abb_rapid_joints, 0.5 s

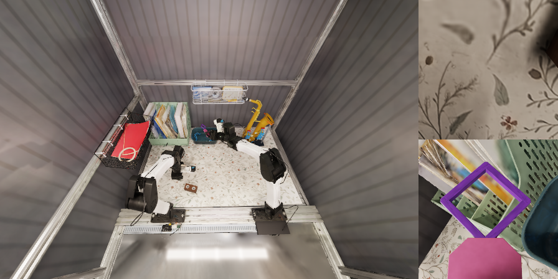R joints 30 117 89 9 -25 33, 482 56 224, 53 79 -30, 51 -58 -63, 39. L joints -11 84 55 -61 -1 76, 232 257 84, 0 1 -100, -100 -5 -1, 59. Camera -125 54 897, 63 0 -77, -1 -100 -1
T_ROB_R: MoveAbsJ [29.6,116.6,88.6,8.8,-25.4,32.5], vmax, fine, tool0;
T_ROB_R: g_MoveTo 38.9;
T_ROB_L: MoveAbsJ [-10.8,83.6,55.2,-60.9,-1.2,76.4], vmax, fine, tool0;
T_ROB_L: g_MoveTo 59.1;

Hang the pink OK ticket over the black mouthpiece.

T_ROB_R: MoveAbsJ [23.6,110.1,85.6,25.7,-26.6,60.2], vmax, fine, tool0;
T_ROB_R: g_MoveTo 0.0;
T_ROB_L: g_MoveTo 60.3;
